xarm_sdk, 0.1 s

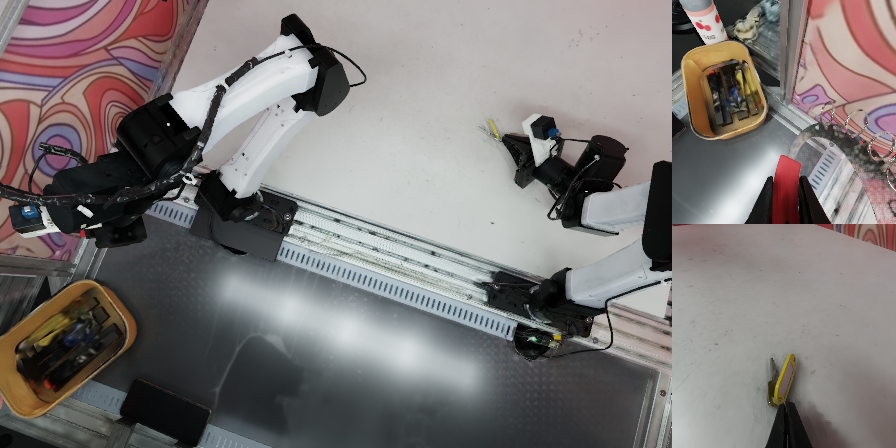R 293 -154 27, 49 76 -43, 84 -54 0, 2. L -137 450 235, -43 59 -68, 79 61 3, 18. Camera -113 76 882, 15 5 -99, 33 -95 0
right.set_servo_cartesian([293.1, -153.7, 27.5, 179.9, -64.7, 57.3])
right.set_gripper_position(15)
left.set_servo_cartesian([-137.2, 449.8, 235.0, 177.8, -46.8, 129.0])
left.set_gripper_position(163)

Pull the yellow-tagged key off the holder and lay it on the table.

right.set_servo_cartesian([293.0, -153.7, 27.5, 180.0, -64.7, 57.2])
right.set_gripper_position(0)
left.set_servo_cartesian([-187.9, 449.8, 235.9, 179.9, -47.9, 138.9])
left.set_gripper_position(0)
